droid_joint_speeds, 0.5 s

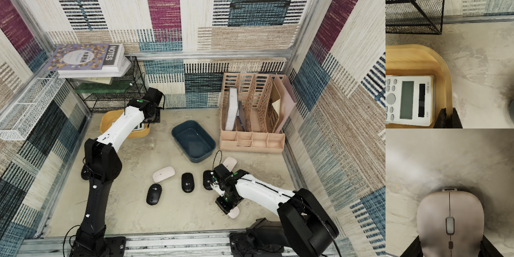R joints 33 74 32 -48 0 -5, 145 -215 22, 0 0 -100, 60 -80 0, 55. L joints -24 134 132 -60 -24 -19, 540 146 161, 54 20 -82, 9 -98 -18, 5. Camera -115 -65 875, 63 -1 -78, -3 -100 -1

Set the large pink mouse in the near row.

[0.01, -0.14, 0.30, -0.43, 0.00, 0.01, 0.85, 0.00, 0.00, 0.00, 0.00, 0.00, 0.00, 1.00]
